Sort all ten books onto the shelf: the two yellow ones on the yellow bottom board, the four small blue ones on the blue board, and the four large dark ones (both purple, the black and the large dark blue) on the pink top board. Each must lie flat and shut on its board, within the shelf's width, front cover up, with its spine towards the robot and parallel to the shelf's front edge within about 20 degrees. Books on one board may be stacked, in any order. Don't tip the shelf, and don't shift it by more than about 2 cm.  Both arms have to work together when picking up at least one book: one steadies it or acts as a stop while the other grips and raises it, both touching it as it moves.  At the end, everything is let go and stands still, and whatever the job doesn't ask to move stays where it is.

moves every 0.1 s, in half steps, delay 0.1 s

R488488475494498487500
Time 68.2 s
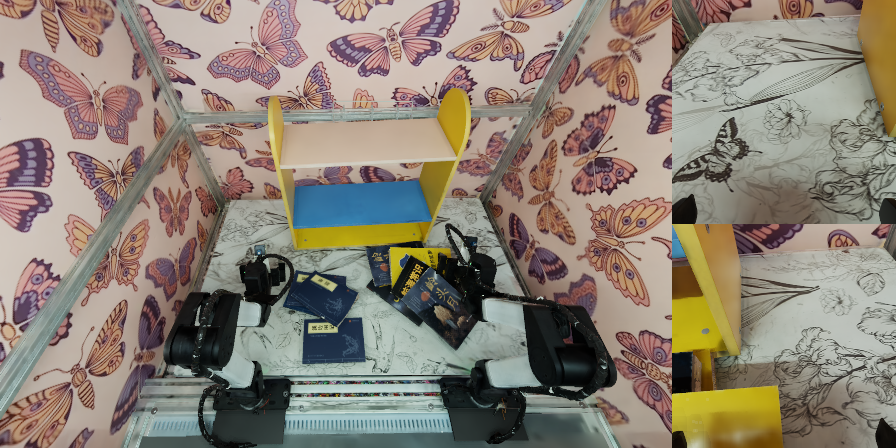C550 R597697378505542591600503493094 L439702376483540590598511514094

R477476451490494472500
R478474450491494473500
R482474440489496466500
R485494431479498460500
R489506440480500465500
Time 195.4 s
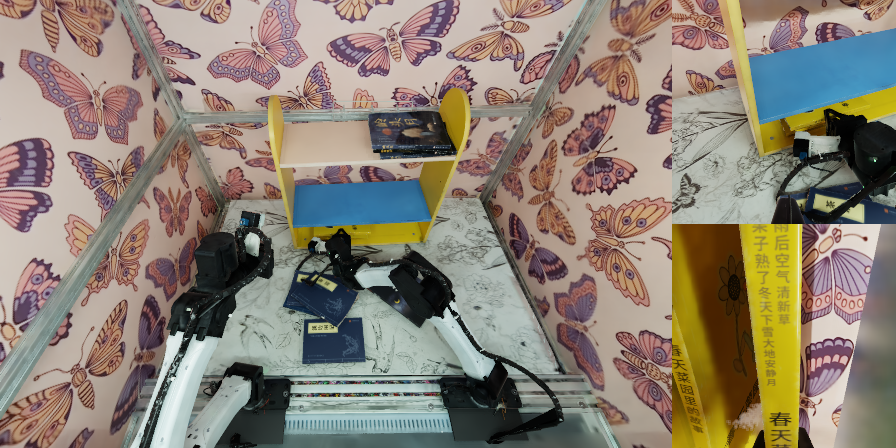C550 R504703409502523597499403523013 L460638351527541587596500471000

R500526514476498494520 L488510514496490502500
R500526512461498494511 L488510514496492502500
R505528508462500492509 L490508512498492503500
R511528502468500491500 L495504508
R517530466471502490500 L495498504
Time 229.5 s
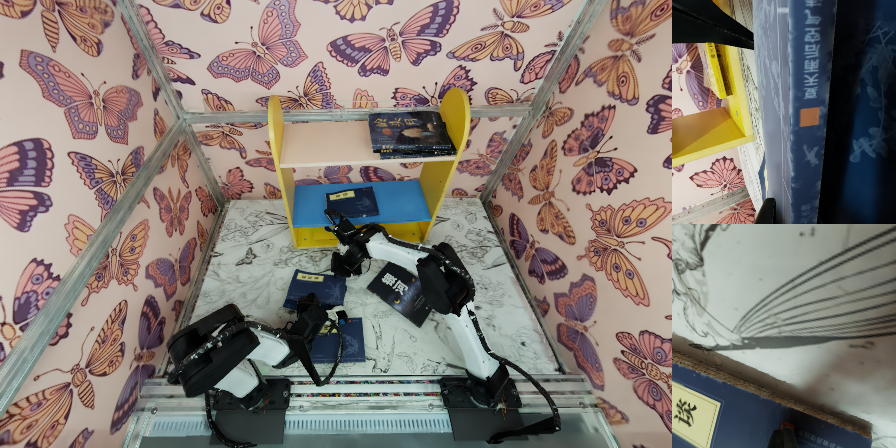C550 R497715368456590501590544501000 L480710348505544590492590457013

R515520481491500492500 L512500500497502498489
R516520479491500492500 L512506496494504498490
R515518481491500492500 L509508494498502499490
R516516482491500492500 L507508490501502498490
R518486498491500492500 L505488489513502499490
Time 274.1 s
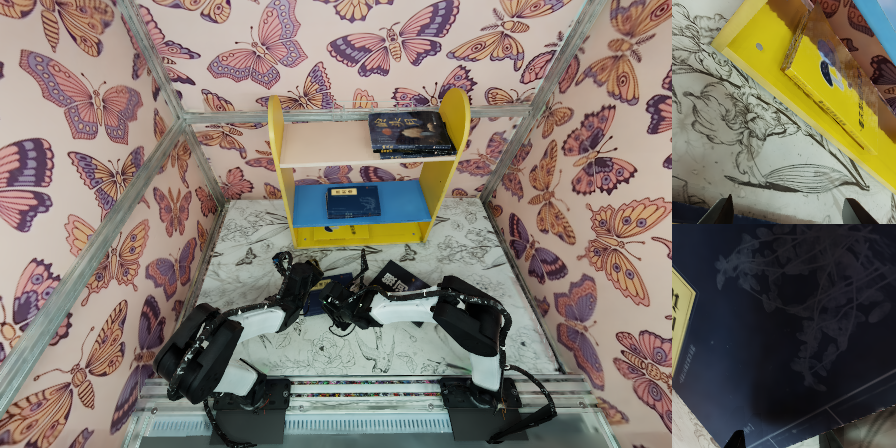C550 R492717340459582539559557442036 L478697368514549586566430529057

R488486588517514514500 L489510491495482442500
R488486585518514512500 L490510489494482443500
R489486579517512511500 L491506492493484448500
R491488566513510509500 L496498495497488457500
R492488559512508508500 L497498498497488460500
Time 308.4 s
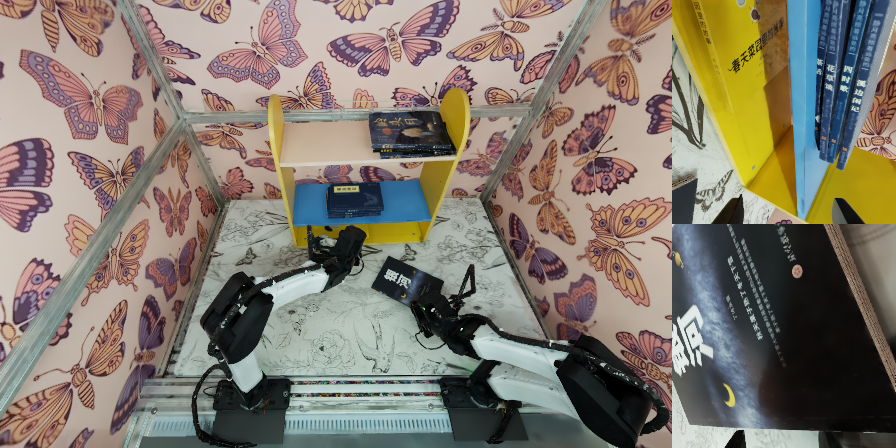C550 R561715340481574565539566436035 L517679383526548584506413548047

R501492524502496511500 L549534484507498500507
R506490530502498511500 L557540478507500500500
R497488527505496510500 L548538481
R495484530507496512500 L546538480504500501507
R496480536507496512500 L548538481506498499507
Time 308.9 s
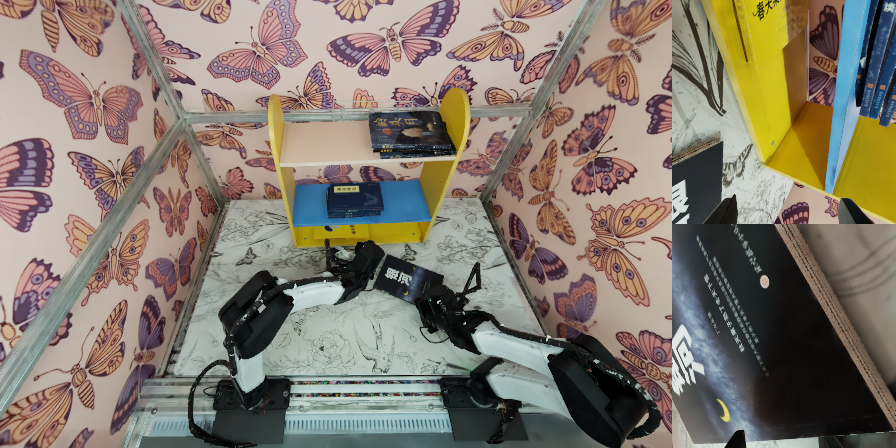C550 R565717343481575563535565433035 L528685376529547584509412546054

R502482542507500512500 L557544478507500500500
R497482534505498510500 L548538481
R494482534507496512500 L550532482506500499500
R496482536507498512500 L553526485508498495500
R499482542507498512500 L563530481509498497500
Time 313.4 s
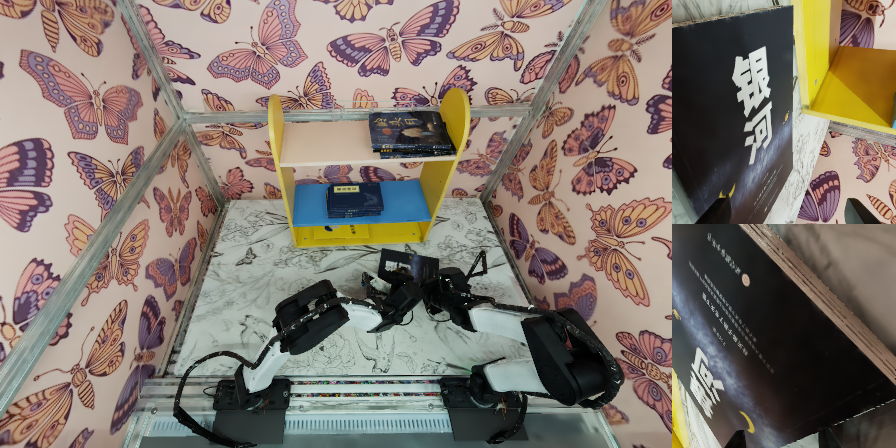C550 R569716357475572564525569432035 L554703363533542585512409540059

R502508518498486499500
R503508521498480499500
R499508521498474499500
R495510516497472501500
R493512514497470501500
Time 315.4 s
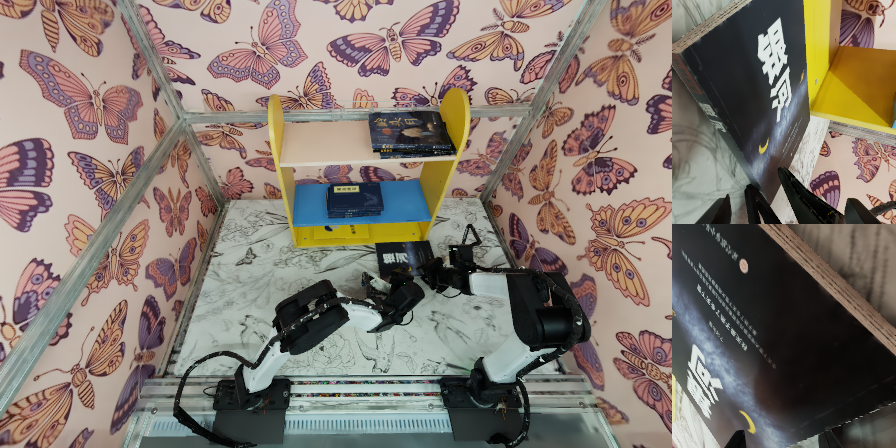C550 R571716372458573554543568440035 L554703363533542585512409540059

R493500510
R493500510
R493500510
R493500510
R495500511
R495498511
R497496512
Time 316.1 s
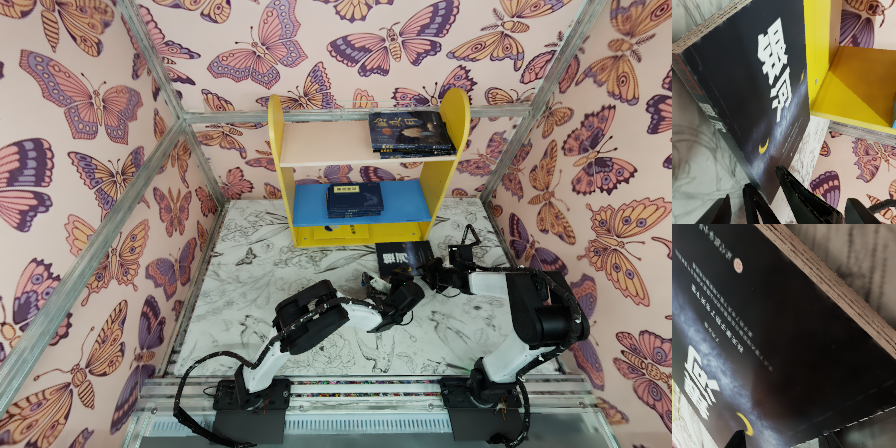C550 R571717372458574553543567440035 L554703363533542585512409540059

R498496511
R497494515
R496492517
R494488520
R495486523507500500500
R495484523507500500500
R495484523509500501500
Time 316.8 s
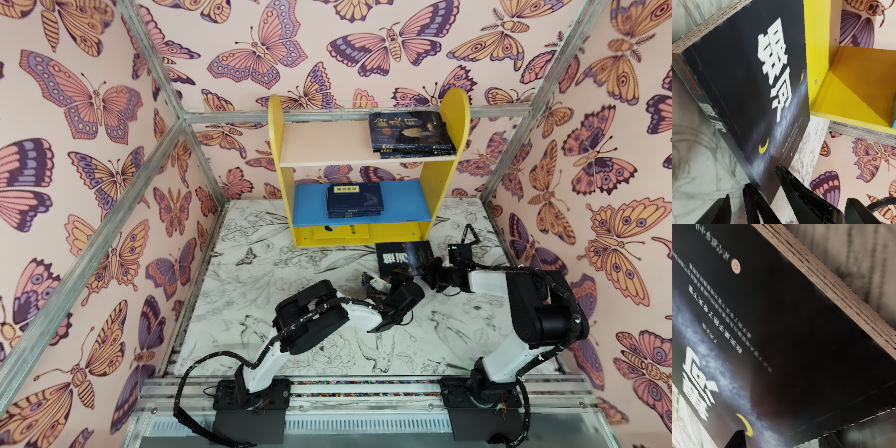C550 R571717372458575551543566438035 L554703363533542585512409540059

R494478524509498501500
R494474527511498502500
R494466532512500500500 L503502499
R494460534512500500500 L506504499
R495450537513500502500 L510506499
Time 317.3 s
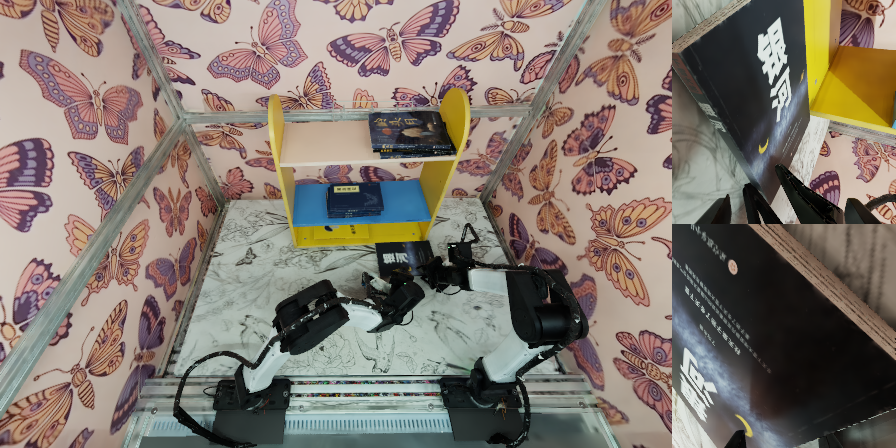C550 R571717372458576549543565437035 L554703363533542585512409540059

R494440539516500501500 L513508499
R494430542518500502500 L514508497
R494422542521500501500 L511508498
R493414543523500501500 L504508498
R494410546525500502500 L498506499
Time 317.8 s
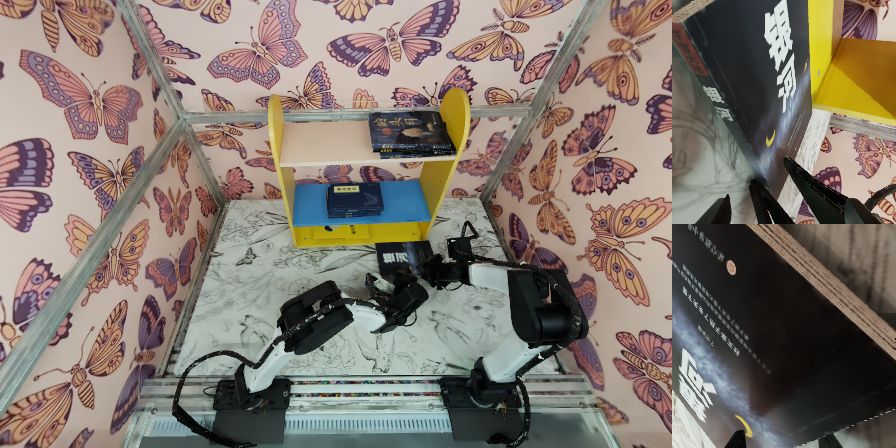C550 R571715372458579545543561433035 L557705362534541584512409540059

R494410546528500501500 L494504501
R494412546528500501500 L494502501
R494414546529500502500 L494502501
R495414547529500502500 L494502501
R494414549529500502500 L494502501
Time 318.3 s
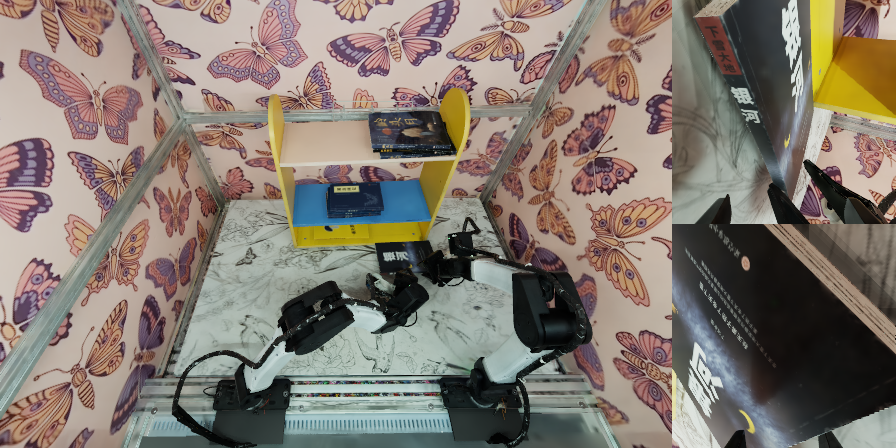C550 R571711373458580544543560432035 L557705362534542584512409540059

R494414549529500502500 L494502501
R495420547529500502500 L494502501
R495424547532500502500
R494430546532500502500
R494432546532500502500
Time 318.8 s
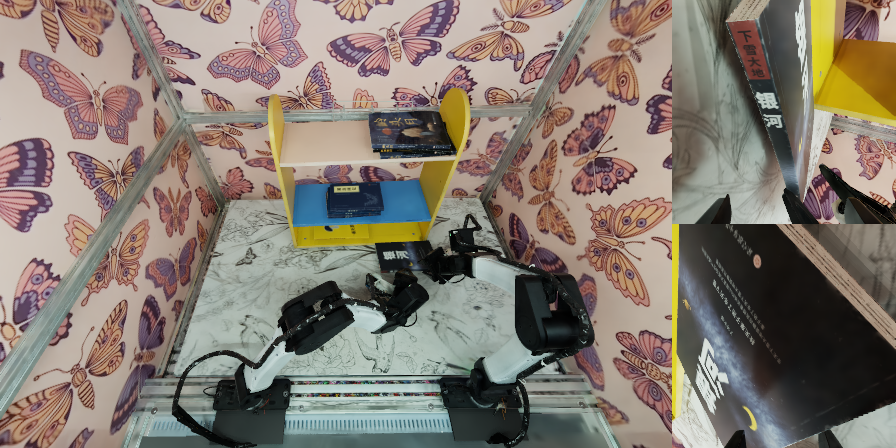C550 R571708373458580543543559432035 L557705362533542584512409540059

R495434544531500501500
R495434544531500501500
R495434544531500501500
R495434544529500502500
R495434544529500502500
R495434544529500502500 L502506508
R495436544531500501500 L503512514
R495436544532500502500 L504514519
R495436544531500501500 L506510523
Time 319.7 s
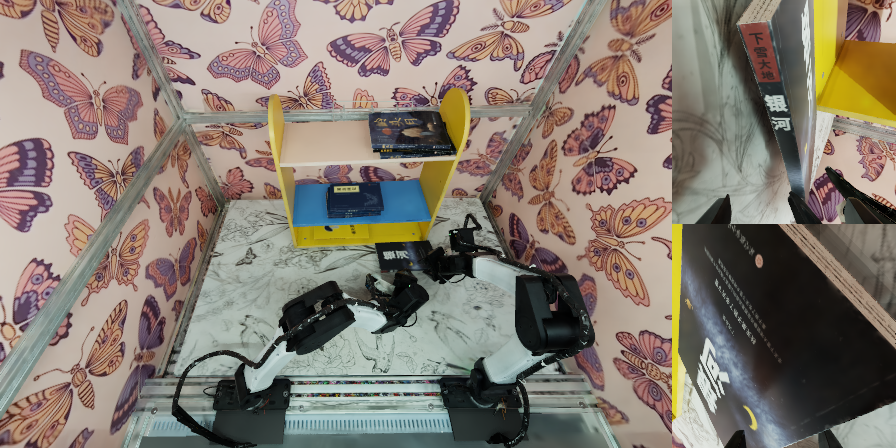C550 R571708373458580543543559432035 L557707363533542584513409540059

R495436544531500501500 L504504534
R495436544531500501500 L504498541
R495436544531500504500 L507500545502506497500
R495436544529500502500 L509502544502508497500
R495436544531500501500 L511502545502508497500
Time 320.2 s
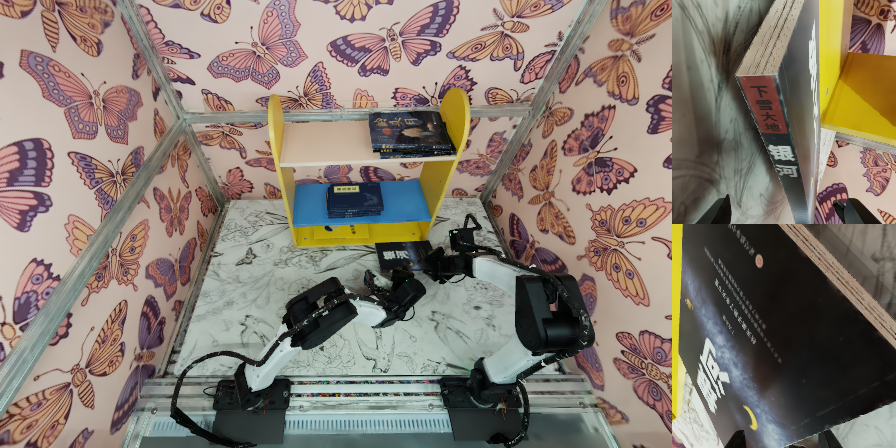C550 R571708373458580544543559432035 L556709369530543585513410541059

R495436544531500501500 L514500545501508496500
R495436544531500501500 L515498539502508494500
R495436544529500502500 L515496531502508494500
R495436544531500504500 L515502517502508497460
R495436544531500501500 L514506507502508497460
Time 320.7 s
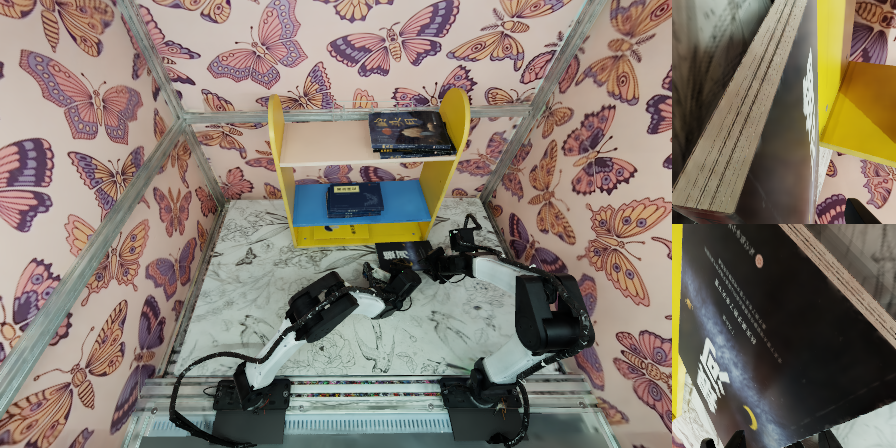C550 R571708373458580544543559432035 L555711376530543585512410541050

R495436544531500501500 L514504504502508497460
R495436544529500502500 L512498503502508497479
R494444542528500501500 L512506500501510503482
R494462534522500503500 L508528491495516516487
R495476526522500503500 L508530491493516514487
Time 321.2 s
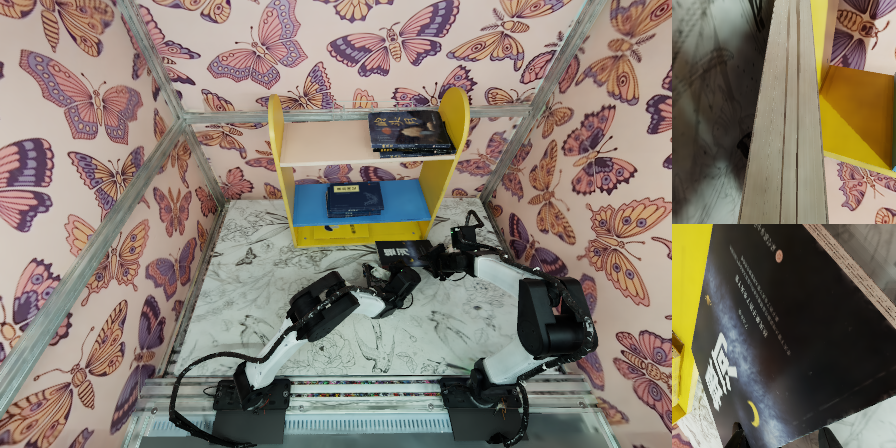C550 R571704375458578547543562435035 L556708378530536588503407537014

R496490517522500503500 L508530491493516514487
R498480511522500503500 L509518487493516514490
R499472504521500501500 L509508482493514514490
R500454500519500500500 L509494475493514514490
R501440496516500501500 L510480471493514514490
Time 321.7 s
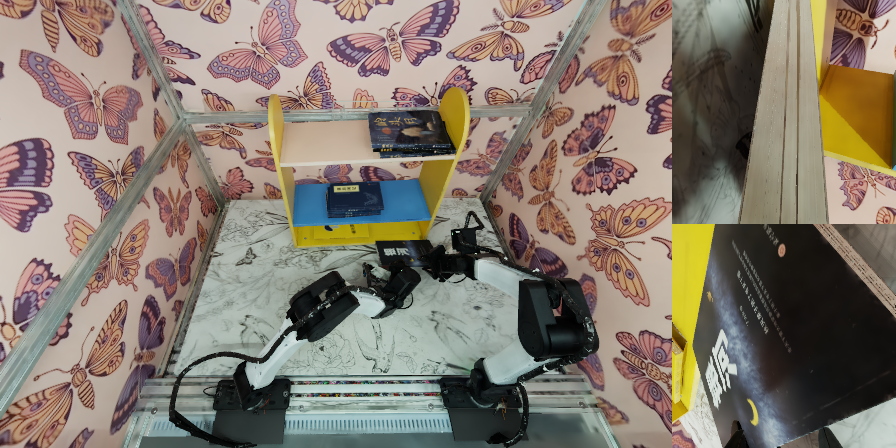C550 R570704375457576549543565437035 L556707378530536588504407537014

R510440471513500499500 L506468466497514512490
R518450443 L506458458502512511490
R531470415 L506456454509512508490
R546498394486500500500 L506452454516510505490
R544524385476500501500 L504450462518506502490
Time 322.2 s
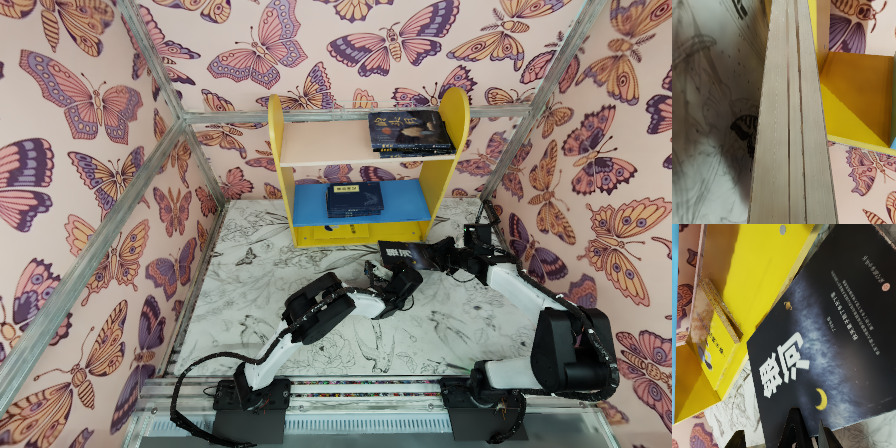C550 R574688374458566562543575449035 L557704374533538586513407536013

R523538403473496501500 L499452476516502498490
R516536420473494504500 L499452487512500493490
R520534432475494505500 L497452493510498492490
R527530437478496505500 L496452495508498491490
R519522441482494505500 L496452495507498490490
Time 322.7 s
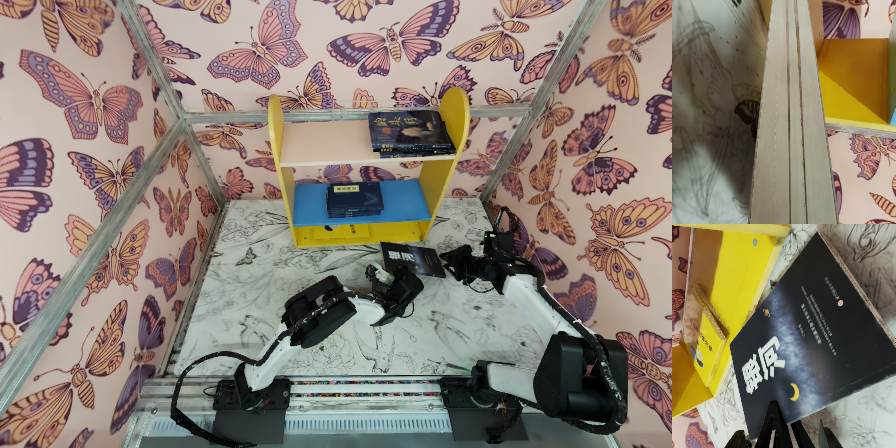C550 R583687366461569561543572446035 L557704371535536587518407531013

R509516446484492506500 L496454495507496490490
R502514449484492506500 L499456497506496487490
R500512452484494506500 L502458504506496487490
R500508457486494507500 L500460507506494487490
R502504461487496508500 L501462510506494487490
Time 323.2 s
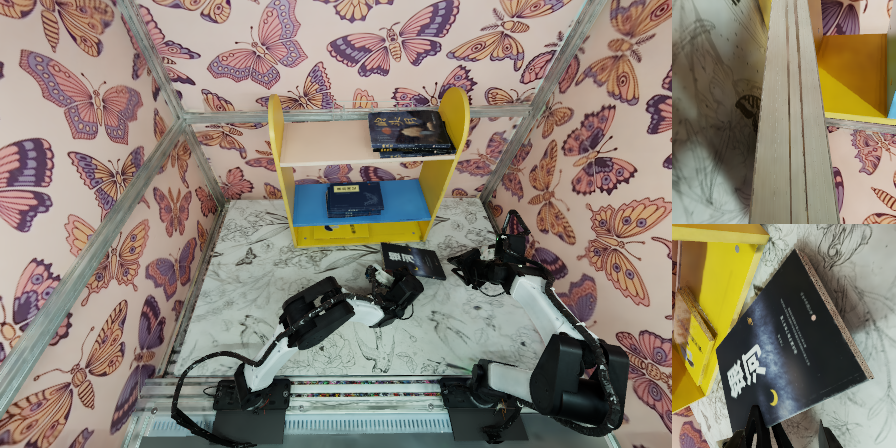C550 R588688363460571559544571445035 L557702369535536586520407531013

R502504461487496508500 L501470510505494489490
R495508461487496508500 L502480508504496491490
R486510462487496508500 L504488505503498492490
R484512463487496508500 L505490503503500492490
R485512464487496508500 L505492503
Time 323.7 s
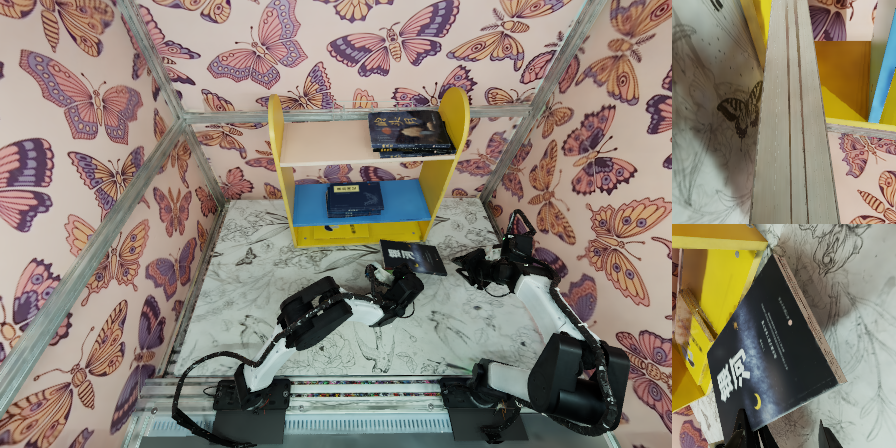C550 R590687362460570559544571445035 L557699369534533588516406529013

R485512464487496508500 L503496502
R485512464486498507500
R486512467486498507500 L503502499
R489514473488500507500 L503504499
R491514480490500505500 L503504499
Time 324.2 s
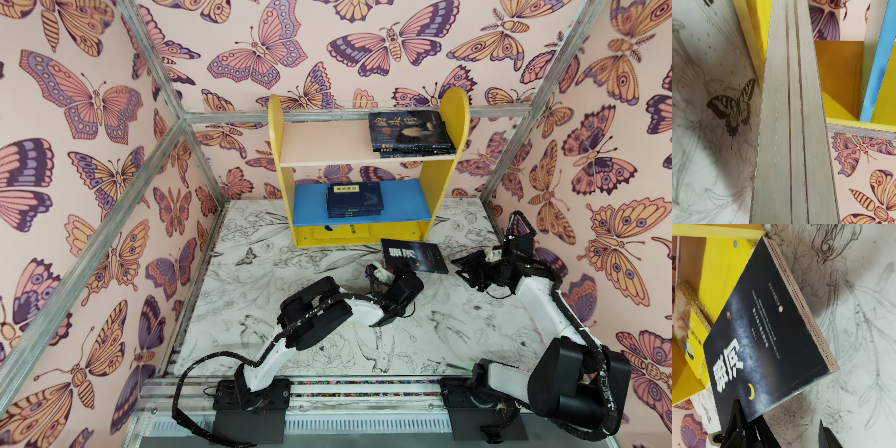C550 R589686360458571557544571444035 L557698370535531588513405528013

R496514488493500503500 L503504499
R498512492 L503504499
R499508494
R501504498
hold
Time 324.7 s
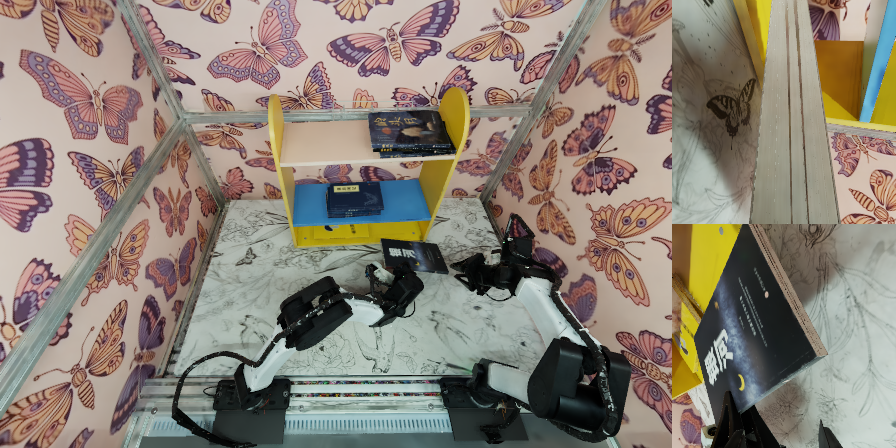C550 R588688357457572554543569442035 L557698370535531588513405528013

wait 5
L479464481
L456426464503500499490
L432392451504498498490
L421366446508496495490
L417366451508494498490
L409386457505494503490
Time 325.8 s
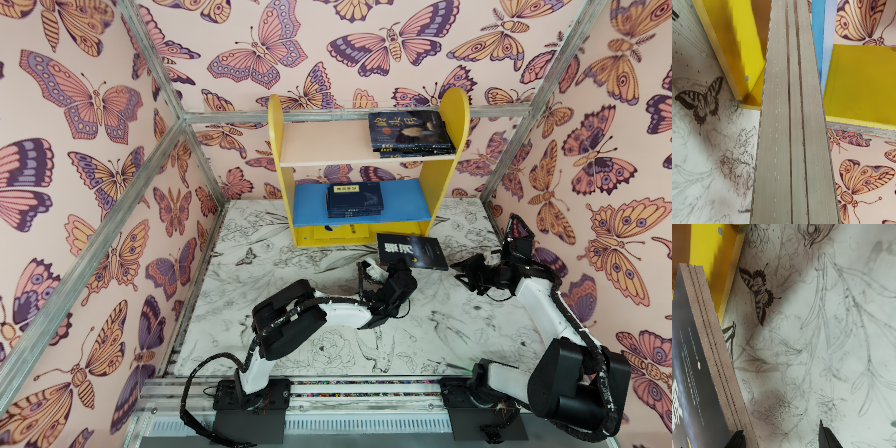C550 R588688357457572554543569442035 L550679363538526589508404525013

L403408463503492509490
L400418466503492514490
L401420469502492516490
L403420473501494517490
L402420479501494517490
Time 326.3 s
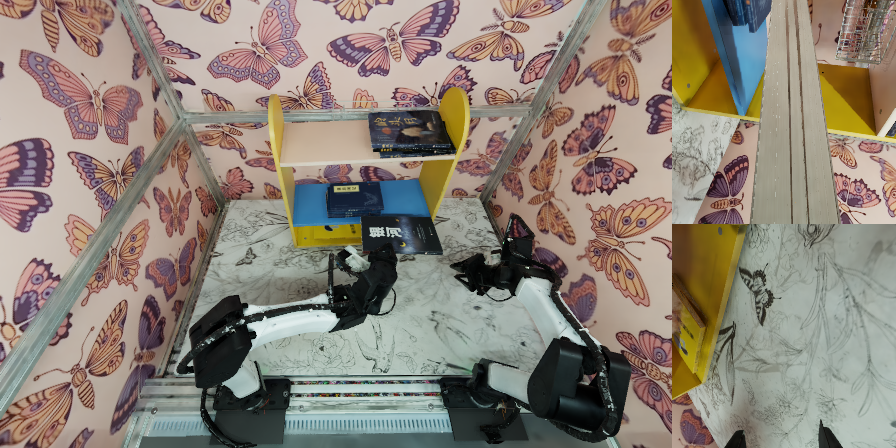C550 R588688357457572554543569442035 L534650356538518591501402519013

L404420483501494517490
L405414493500494514490
L408404498501494513490
L412398500502498511490
L416400500501500513490
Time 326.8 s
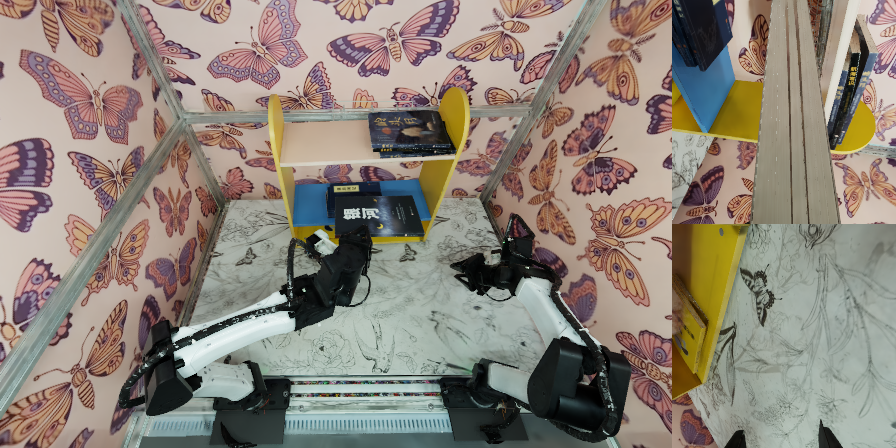C550 R588688357457572554543569442035 L516627353534514593499401515013

L418406504501502513490
L424410507498502513490
L426414514498504513490
L431414517498506513490
L452448538496508514490
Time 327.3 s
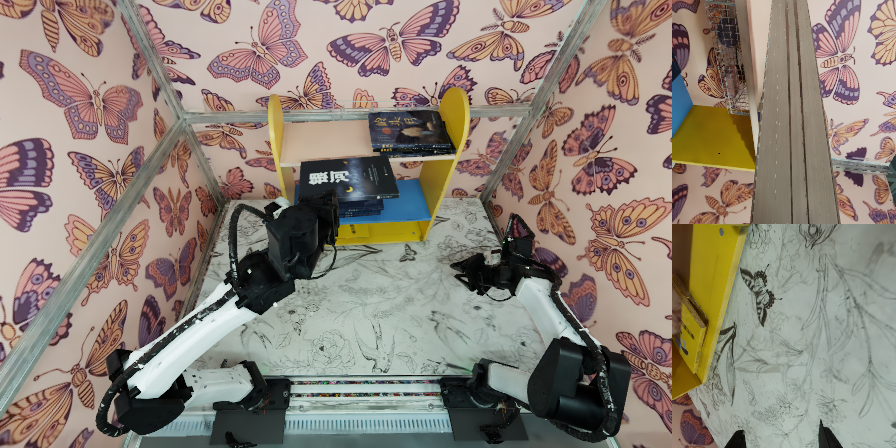C550 R588688357457572554543569442035 L497600356530507595495401509013

L473482559493510514490
L503520562489512517490
L521548571487514516490
L523548575490514512490
L516534582496514507490
